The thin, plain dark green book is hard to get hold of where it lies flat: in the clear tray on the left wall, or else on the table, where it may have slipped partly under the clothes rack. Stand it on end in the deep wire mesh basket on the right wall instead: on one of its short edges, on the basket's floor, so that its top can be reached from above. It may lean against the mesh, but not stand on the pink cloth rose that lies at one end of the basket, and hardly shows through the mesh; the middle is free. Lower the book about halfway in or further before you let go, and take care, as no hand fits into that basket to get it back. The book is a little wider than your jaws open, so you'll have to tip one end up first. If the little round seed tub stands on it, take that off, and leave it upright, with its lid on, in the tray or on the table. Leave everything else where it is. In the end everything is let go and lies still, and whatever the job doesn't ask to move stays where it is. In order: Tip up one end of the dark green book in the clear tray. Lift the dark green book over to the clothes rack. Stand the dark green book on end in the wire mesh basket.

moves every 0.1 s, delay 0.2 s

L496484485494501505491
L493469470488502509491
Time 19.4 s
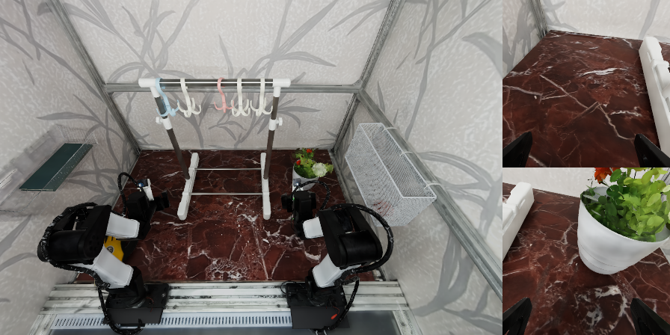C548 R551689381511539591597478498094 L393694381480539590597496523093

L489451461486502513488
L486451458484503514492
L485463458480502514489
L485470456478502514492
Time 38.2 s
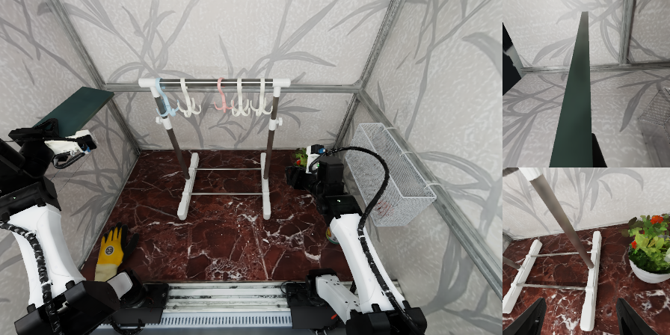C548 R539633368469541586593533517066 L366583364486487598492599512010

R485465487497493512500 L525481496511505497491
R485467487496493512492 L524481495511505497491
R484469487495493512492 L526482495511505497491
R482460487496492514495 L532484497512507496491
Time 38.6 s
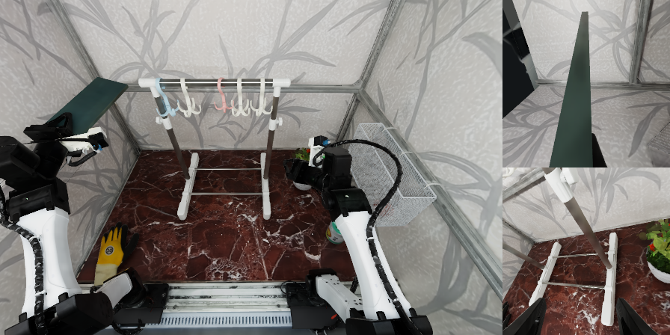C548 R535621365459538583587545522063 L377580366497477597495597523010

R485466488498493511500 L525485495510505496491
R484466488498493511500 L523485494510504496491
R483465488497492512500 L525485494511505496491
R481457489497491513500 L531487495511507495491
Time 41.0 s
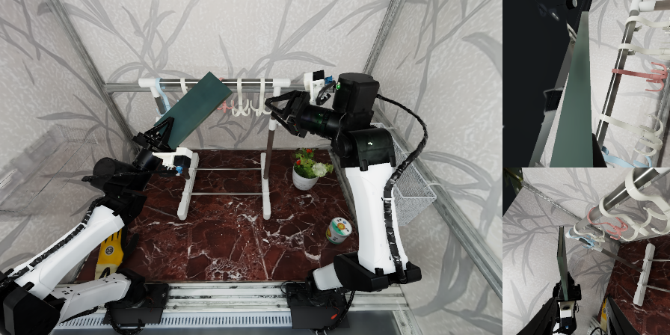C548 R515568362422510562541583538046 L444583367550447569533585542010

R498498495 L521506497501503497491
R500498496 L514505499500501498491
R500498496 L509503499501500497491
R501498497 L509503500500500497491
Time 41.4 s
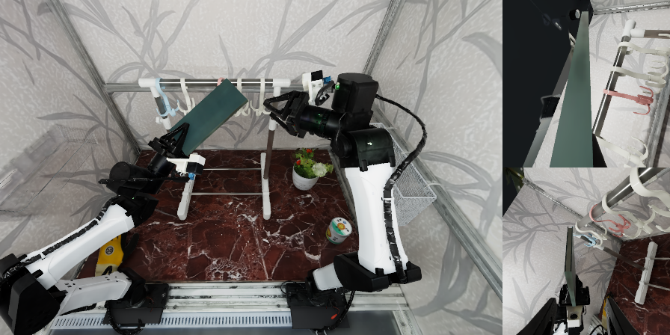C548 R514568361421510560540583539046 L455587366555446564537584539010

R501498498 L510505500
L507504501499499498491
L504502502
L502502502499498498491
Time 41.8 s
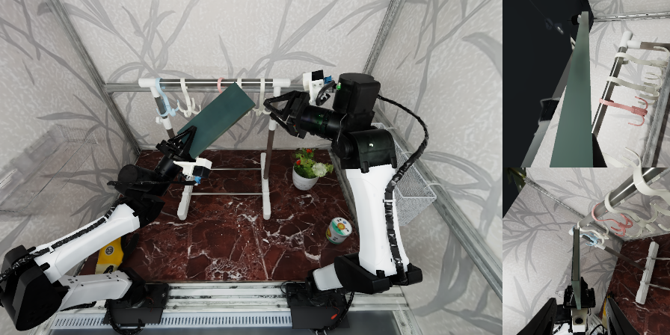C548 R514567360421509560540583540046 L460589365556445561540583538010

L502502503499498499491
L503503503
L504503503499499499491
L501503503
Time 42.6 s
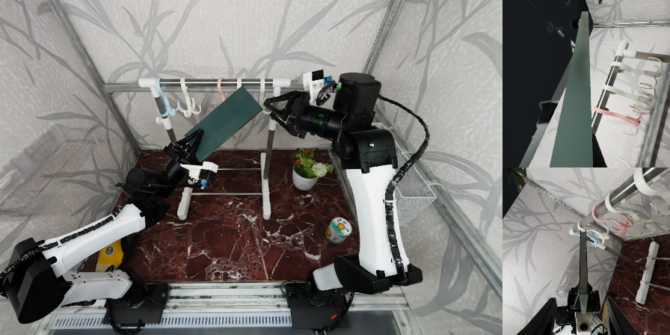C548 R514567360421509560540583540046 L464590364558444559542583538010

L497500504498497499491
L497501504498498500491
R500501502 L498501503
L499501502
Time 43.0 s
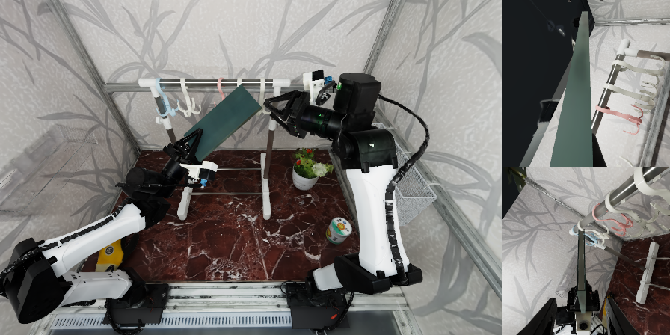C548 R514567360421509560540583540046 L463590364557443560542582538010

hold
hold
hold
L499497499
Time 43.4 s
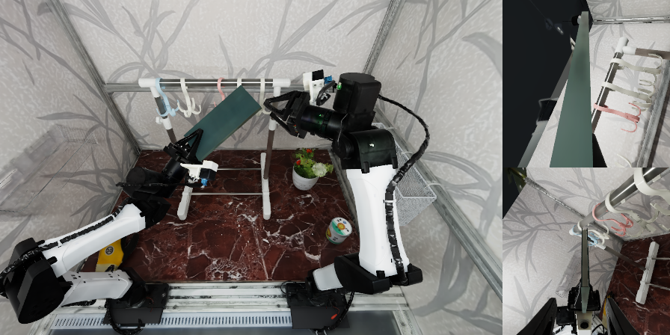C548 R514567360421509560540583540046 L463591365556445561541583537010

L499496498
L499496498
L499496498
L499496498
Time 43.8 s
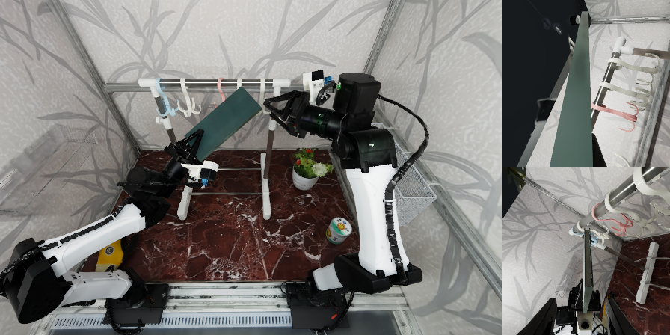C548 R514567360421509560540583539046 L463591365557445562541584537010

L499496498
L499496498
L499496498
L499496498
L499496498
L500496498
L500497499
L500498499
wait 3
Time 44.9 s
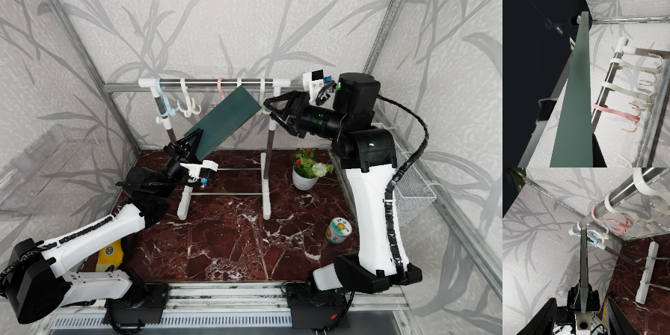C548 R514567360421509560540583539046 L463590365557445561541583537010

R490502508499499500500
R482504515498497499500
R476504518498496499500
R483502513
R487500507
R489495503
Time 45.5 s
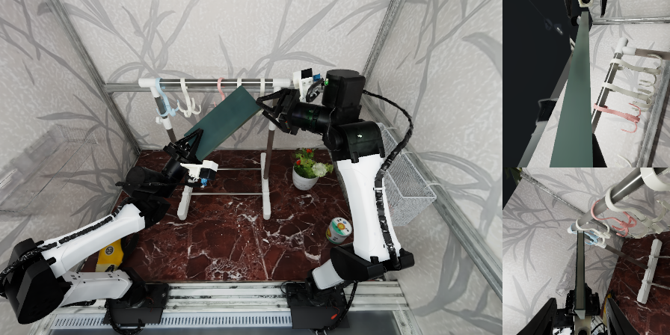C548 R508569365419512557539584538046 L463590365557445561541583537010

R488494502
R489496505
R490498506
R493496504
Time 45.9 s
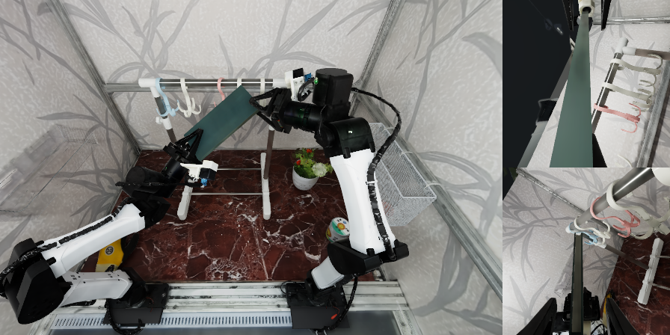C548 R505570367418512556539583539046 L463590365557445561541583537010

R493495503
R493494502
R491494502
R493495502
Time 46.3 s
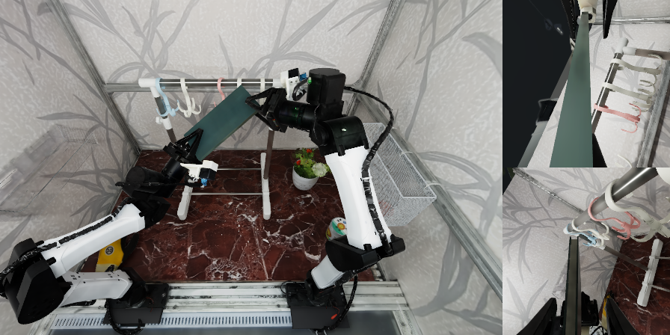C548 R502571369419513557540583539046 L463590365557445561541583537010

R495495501501501502482
R498495500500501502482
R498495499500500502490
R498496498
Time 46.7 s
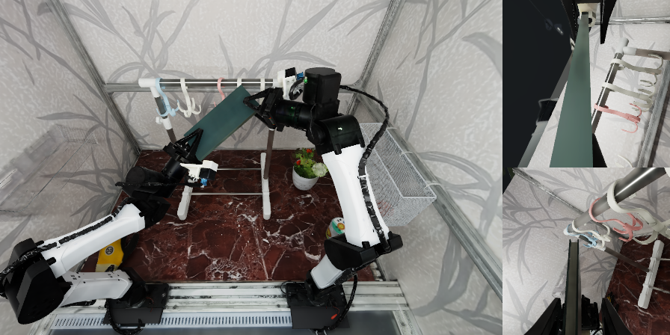C548 R501570370419512557540583539029 L463590365557445561541583537010

R498496498
R498496498
R499496499501500501472
R499497499501500500472
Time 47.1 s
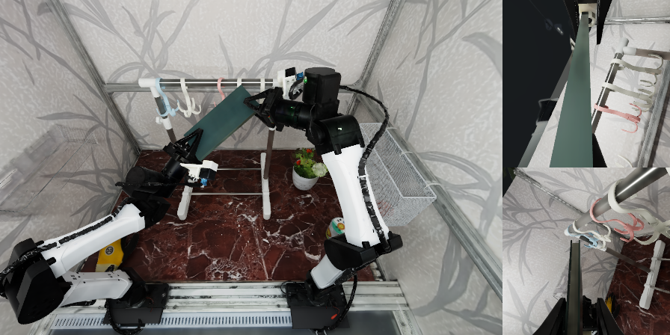C548 R501570370419512557539584538028 L463590365557445561541583537010

R500499500500500500490
R501501501500501500491
R501502501499501500491
R501502501499501500491
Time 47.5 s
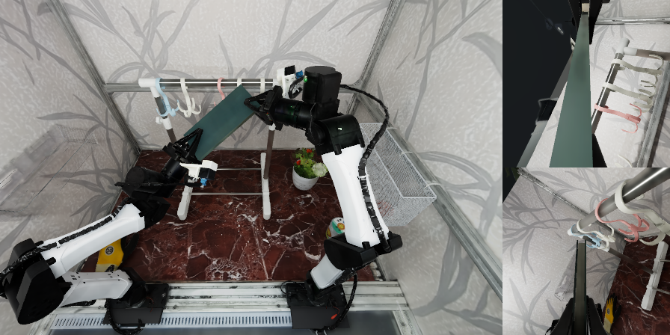C548 R500569370418511556539583540010 L463590364556444561542583537010

R501502501
R501502501
R501502502
R501502501
R501502501
R501502501
R501502501
R501502501
R501502501
R501502501
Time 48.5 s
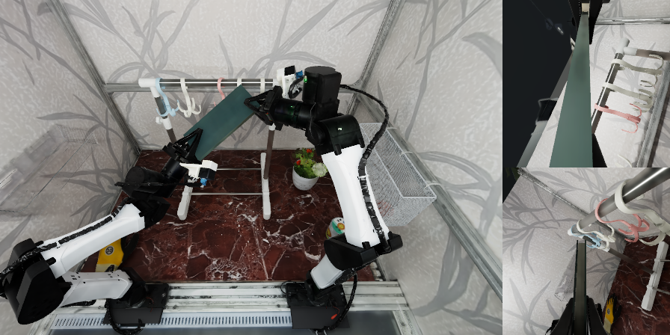C548 R500569370418511556538583540010 L463590364557444561542583537010

R501502501
R501501501
R501502501
R501502501
R501502501
R501502501
R501502501
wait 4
L500501501500499500516
L500501500500499500516
L500501501500499500513
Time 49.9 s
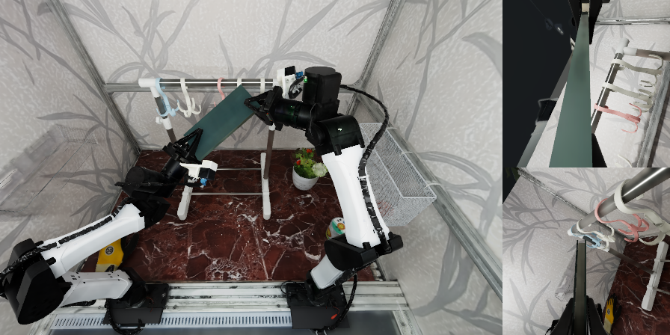C548 R500569370418511557538584539010 L463590364557444561542583537011

R499495497503498499491
R498495497504498499491
R498495497504498499491
R498495498503498499491 L500501500499501498517
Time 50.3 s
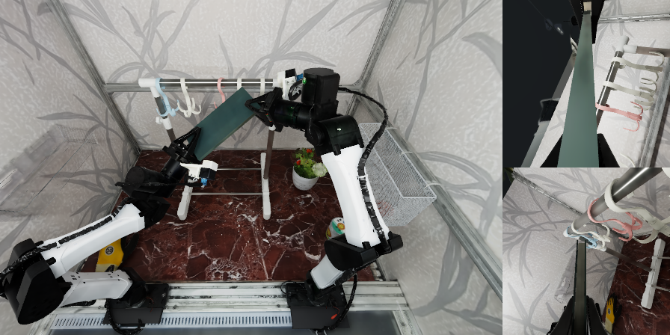C548 R501571370420513558539585536010 L463590365556444561540583539024

R499495498503498500491 L500501500499501498517
R499495498503498500491 L500502501499501499509
R498494497502498501491 L502504502
R498495497502498501491 L502504502
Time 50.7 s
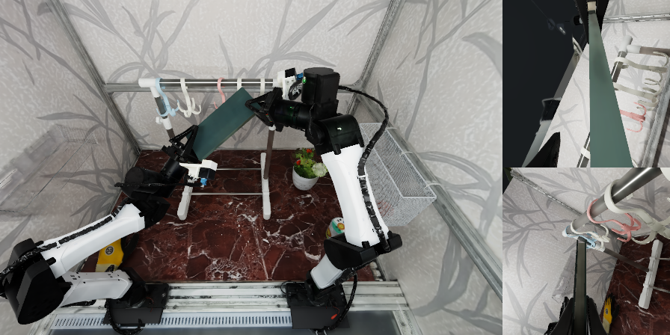C548 R501571371420513558541584537010 L462589364555443561541582540041

R498495497 L502504502
R507492502 L495511494498500501505
R515487506 L488518486498500501505
R528491505503504497491 L483523480498500501507
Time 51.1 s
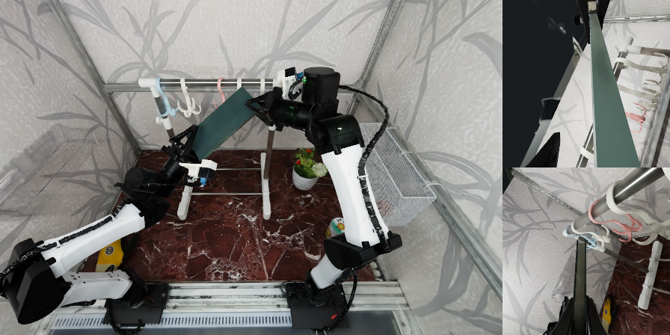C548 R501570370420513558541583538010 L462589364555443561542582539042

R537500502503507493491 L480518477
R530507496502506492491 L485510481
R533505491503507491491 L492506490
R536501486505508491491 L497504497
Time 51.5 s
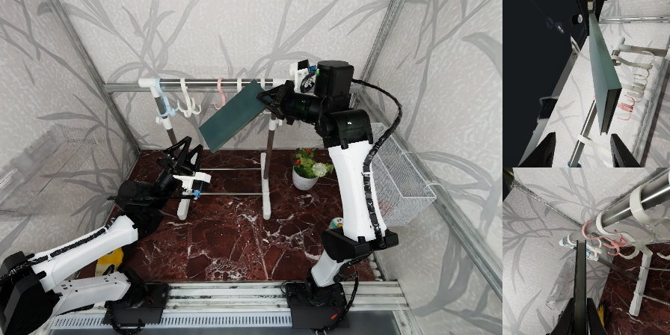C548 R510569375424514564547580538010 L458596358555444561542583538049

R538499484506509491491 L500505501
R542499483507510490491 L500506501
R542502485505511489491 L500506501
R542507489504511489491 L500506501
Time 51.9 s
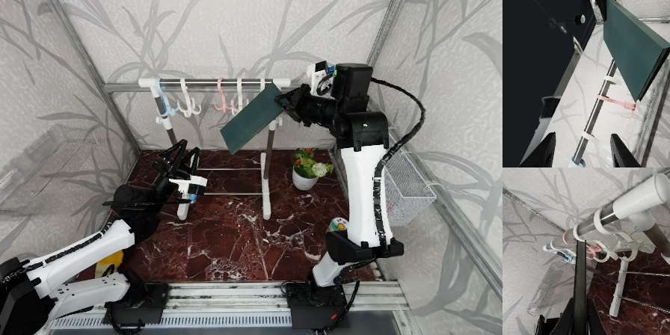C548 R521569374433518572558573536010 L456595356555442561543582539049

R542508491503511489491 L500505501
R542507489503511489491 L501503500
R541505487503510489491 L501502500
R541503485504510489491 L502502500
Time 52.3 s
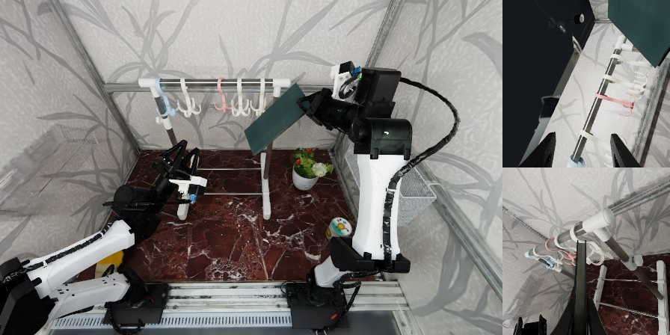C548 R536570372445520581570564531010 L456596357555443561542582538049

R540501483504509489491 L502502500
R536499483504508489491 L501502500
R534498482505508489491
R534495482506507489491
